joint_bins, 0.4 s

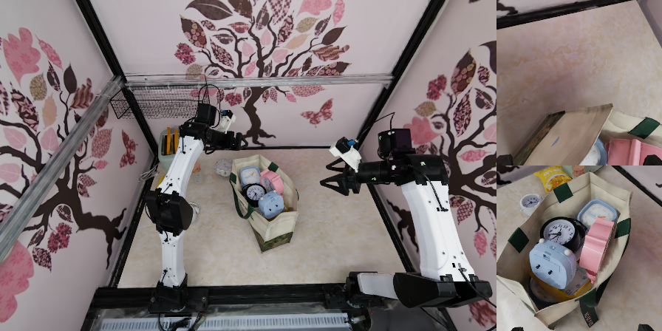R joints -1 76 98 -79 -47 -44, 267 -187 379, 38 73 -57, 86 -51 -7, 70. L joints -12 123 133 -61 32 -3, 493 94 296, 41 -63 -66, -49 -76 43, 80. Camera -116 60 891, 64 -1 -77, -2 -100 -1

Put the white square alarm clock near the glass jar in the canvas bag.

128 128 128 128 128 128 196 136 148 151 110 107 151 228
